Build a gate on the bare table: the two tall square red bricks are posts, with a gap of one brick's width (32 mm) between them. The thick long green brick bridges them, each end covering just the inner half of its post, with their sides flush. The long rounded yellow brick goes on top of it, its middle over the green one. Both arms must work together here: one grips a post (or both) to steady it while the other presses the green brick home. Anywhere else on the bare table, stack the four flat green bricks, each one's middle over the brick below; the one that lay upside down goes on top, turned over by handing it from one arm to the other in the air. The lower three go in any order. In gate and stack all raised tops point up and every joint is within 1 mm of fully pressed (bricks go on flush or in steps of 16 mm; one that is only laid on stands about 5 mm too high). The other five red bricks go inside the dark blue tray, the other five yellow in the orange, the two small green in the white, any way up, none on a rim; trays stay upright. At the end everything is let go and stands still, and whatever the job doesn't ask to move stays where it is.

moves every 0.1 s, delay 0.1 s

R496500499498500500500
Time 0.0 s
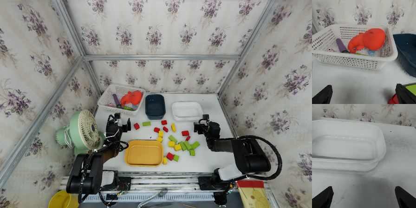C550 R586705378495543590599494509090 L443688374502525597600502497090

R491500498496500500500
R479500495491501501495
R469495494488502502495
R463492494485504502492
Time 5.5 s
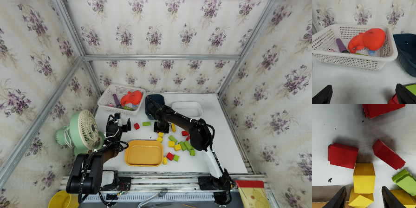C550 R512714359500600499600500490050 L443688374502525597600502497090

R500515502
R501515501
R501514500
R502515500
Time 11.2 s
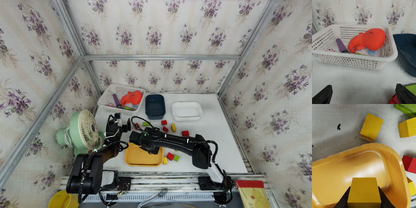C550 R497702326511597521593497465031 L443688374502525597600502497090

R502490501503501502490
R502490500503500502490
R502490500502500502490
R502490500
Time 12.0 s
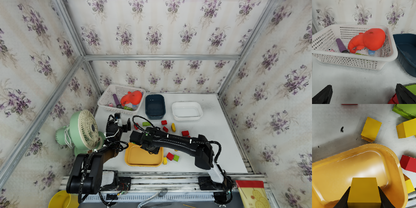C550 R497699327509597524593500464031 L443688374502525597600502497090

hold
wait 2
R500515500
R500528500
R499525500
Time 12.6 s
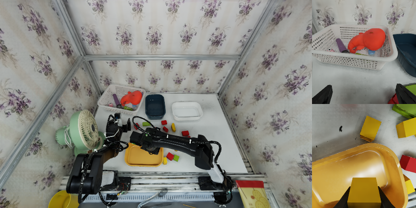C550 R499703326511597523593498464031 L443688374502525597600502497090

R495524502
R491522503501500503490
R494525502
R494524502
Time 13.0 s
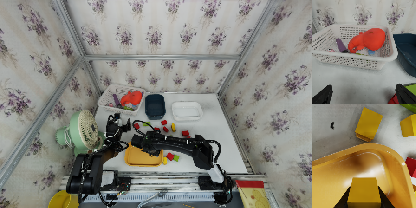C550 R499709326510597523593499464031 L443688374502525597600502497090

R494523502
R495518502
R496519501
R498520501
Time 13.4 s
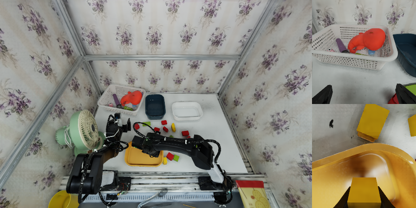C550 R498711327508597524593502464031 L443688374502525597600502497090

R499522500
R500523500
R500523500
R500521500
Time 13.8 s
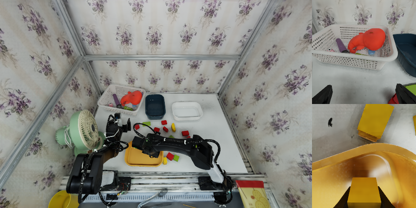C550 R498714327507597524593502464031 L443688374502525597600502497090

R499518500
R499515500
R500514500
R500514500
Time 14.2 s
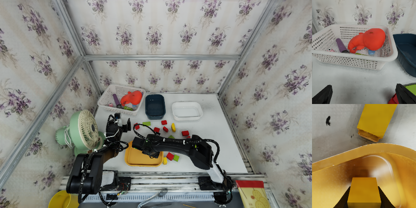C550 R497715327507597525593502464031 L443688374502525597600502497090

R501514500
R501512500
R500506500
hold
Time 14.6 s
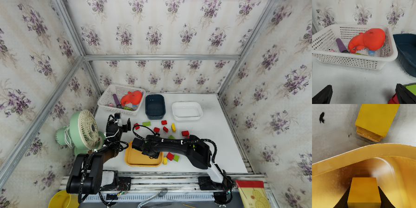C550 R497719327509597524593500464031 L443688374502525597600502497090

hold
hold
R500499500500500500514
R500499500500500500512
R500499500500500501511
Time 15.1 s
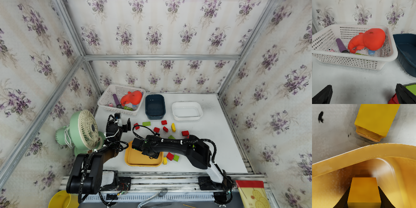C550 R497719327509597524593500464042 L443688374502525597600502497090

hold
hold
hold
R501496500 L500502503498500500500
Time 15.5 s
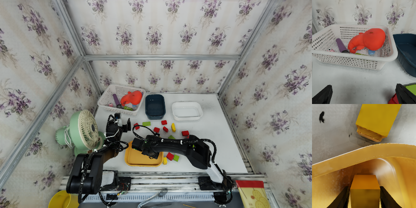C550 R497719327509597524593500464042 L443688374502525597600502497090

R501492500 L500504506495500500500
R501480500 L500508514489500500500
R501468501500501501500 L500510521483500500500
R502454506498504503500 L500510522481500500500
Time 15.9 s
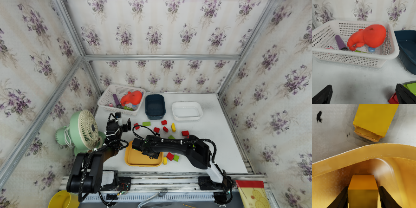C550 R498718326511597523593498464042 L443689378502532595600502497090

R504445510497506505500 L500515516479500501500
R508441512496508505500 L499520509477500501500
R515445518493511506500 L499521505476500500500
R518450520492512506500 L499518503476500500500
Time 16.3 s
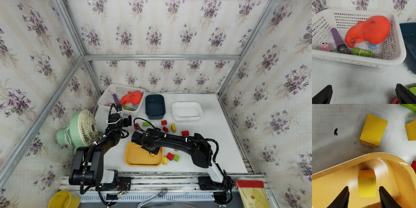C550 R498704332508597521591502458042 L443691383502549587600502497090

R520457519490512505500 L499515501477500500500
R521474522490513506506 L499514497476500500500
R521490523490513506506 L499513494474500500500
R519502518490510505500 L499512492477500500500
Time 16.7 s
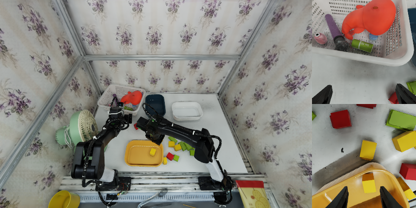C550 R504697341506599513583502445048 L443693385501565576600502497090

R515512516491510505500 L499509488476500500500
R509518513491509506500 L499509484476500500500
R506521512492508506500 L499506484477500500500
R501519510494507506500 L498503479475500500500
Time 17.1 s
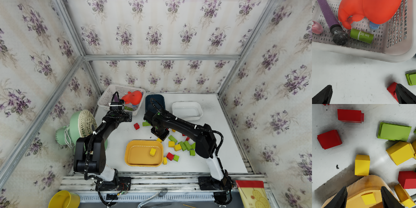C550 R510702347504600505577500436048 L443693384501578562600501497090

R499518508495506505500 L498501475473500500500
R497514504496504504500 L499501477477500500500
R496510501496502503500 L499501476479500500500
R497506499497501502500 L498503475481500499500
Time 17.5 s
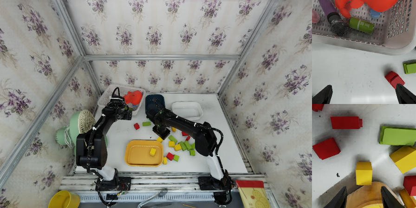C550 R511705350501600502574500432048 L443691381500589546600501497090

R498504499 L498501478483500499500
R498503499 L499499481486500499500
R498504499 L499498483487500499500
R499503499 L499498485488500499500
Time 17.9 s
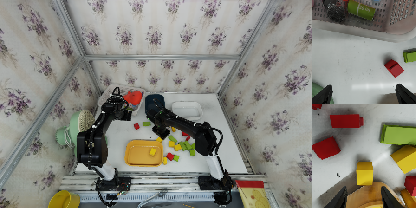C550 R511706349501600501573500432048 L443690376500594535600501497090

L499497486489500499500
L499498487491500499500
L499499490493500499500
L499500493494500499500
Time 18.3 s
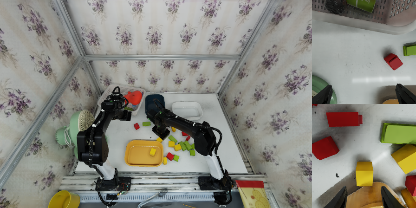C550 R510707349500600499573500432048 L443689374500596529600501497090

L499500495496500499500
L499500497497500499500
L499500497
L500500498
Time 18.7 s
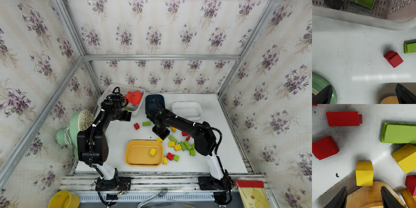C550 R510707349500600499573500432048 L443689373500596527600500497090

hold
hold
hold
hold
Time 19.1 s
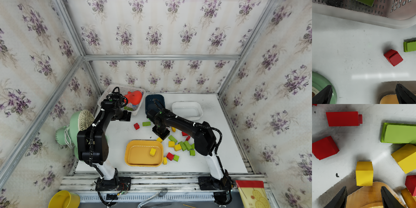C550 R510707349500600499573500432048 L443689373501597525600500497090

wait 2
R500507500
R499515500
R499522499
R499525499
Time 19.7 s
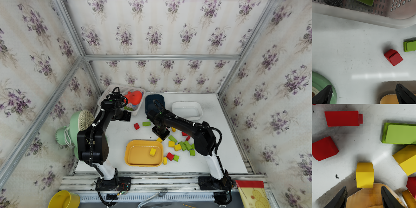C550 R510709349500600499573500432048 L443689373501597525600500497090

R498524500
R498522500
R497518500
R498514499
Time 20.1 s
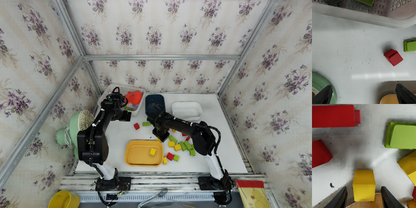C550 R510715349500600500573500431048 L443689373501597525600500497090

R498513499
R500513498
R500514498
R501515498
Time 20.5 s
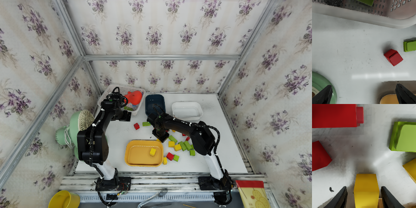C550 R510717349499600500573501431048 L443689373501597525600500497090

R500513498
R500510497
R500507497
R501506497
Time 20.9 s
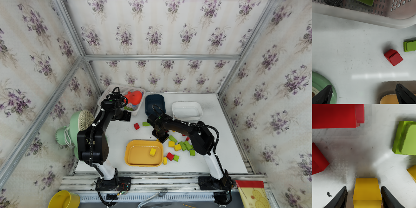C550 R510719350499600501573501431048 L443689373501597525600500497090

R502505497
R502505497
R502505497
R501504498
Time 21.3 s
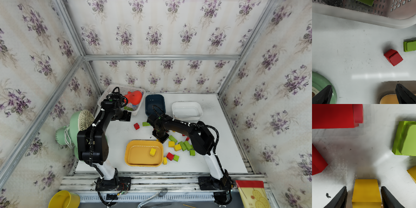C550 R510720349500600500573500431048 L443689373501597526600500497090

R501502499
hold
hold
hold
R500499500501499500460
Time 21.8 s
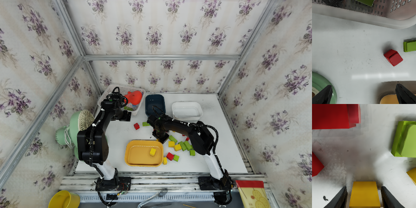C550 R510721349500600500573500431048 L443689373501597526600500497090

R500499500501499500460
R500499500500500500470
R500499500500500500470
R500499500500500500470
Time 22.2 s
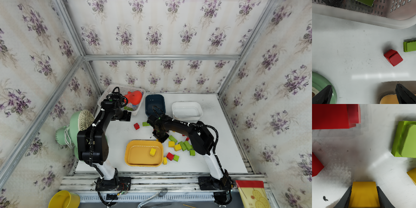C550 R510721349500600500573500431031 L443689373501597526600500497090

R500496501
R500493501
R500483503
R500474504
R498457505502499501490
R497445504503498501490
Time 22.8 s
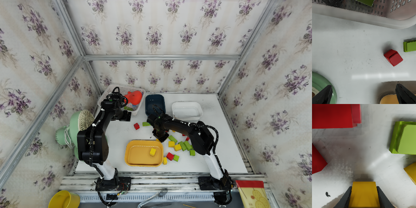C550 R510717350500600500573500431031 L443689373501597526600500497090

R495431499505495501490
R494419495508493502490
R486423485511491502490
R478429475512490501490
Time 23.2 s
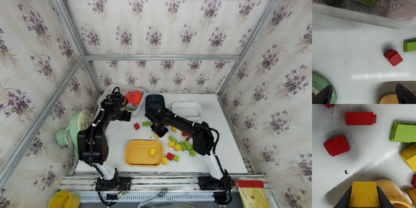C550 R505699351497600506575506434031 L443689373501597526600500497090

R472451470511491501490
R471470471510494500490
R473490475508496499490
R480496486506499498490
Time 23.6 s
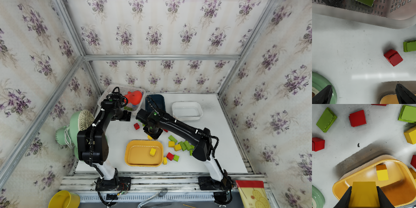C550 R494687340494599515582514445031 L443689373501597526600500497090

R477505488507499499490
R475510487508499500490
R473512485509498501490
R474511488508499502490
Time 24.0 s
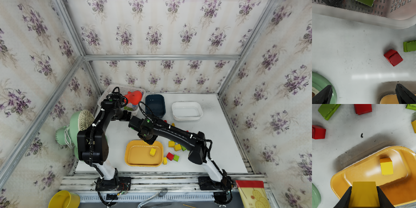C550 R487689335495598521584516448031 L443689373501597526600500497090

R477513492507499501490
R481513497506500501490
R484511499506500501490
R485507500506500502490
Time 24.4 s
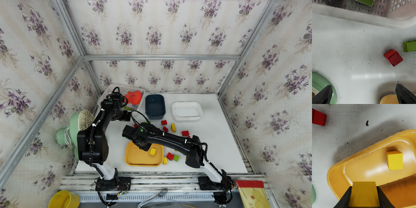C550 R481695331495597524586517451031 L443689373501597526600500497090

R487504500506500503490
R488504498505500502490
R492504500504500501490
R492503501503500501490
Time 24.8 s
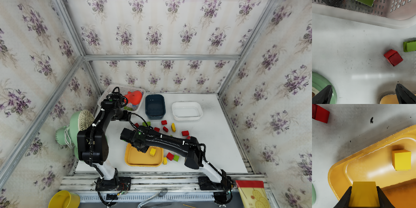C550 R479696329494596527586519453031 L443689373501597526600500497090

R492504501503500501490
R491505500504500501490
R491504500504500502490
R492502500503500502490
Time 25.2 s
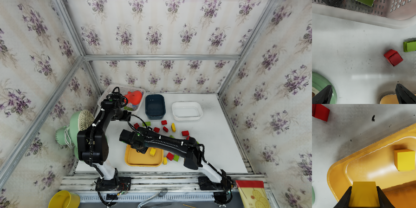C550 R477698329493596528586520454031 L443689373501597526600500497090

R495501502
R496499503
R497499503
R497499503
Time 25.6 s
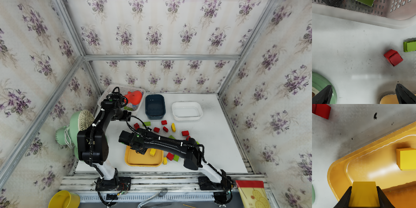C550 R477698329493596529586521454031 L443689373501597526600500497090

R497500502
R498500501
hold
hold
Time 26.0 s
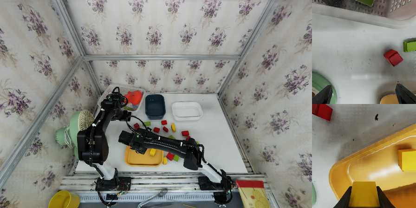C550 R476698329492595530586521454031 L443689373501597526600500497090

hold
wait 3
R499512501499500497490
R498525501498500494490
R499525500498500494490
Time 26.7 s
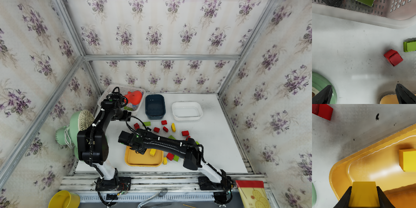C550 R475701330493595530586521454031 L443689373501597526600500497090

R503527499498500494490
R504521499498500496490
R503520499499500497490
R503522499499500497490
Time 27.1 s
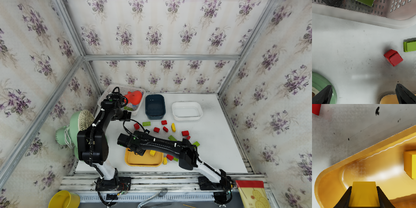C550 R475708330497596529587516453031 L443689373501597526600500497090

R503522499499500497490
R503516499
R502513499
R502512499
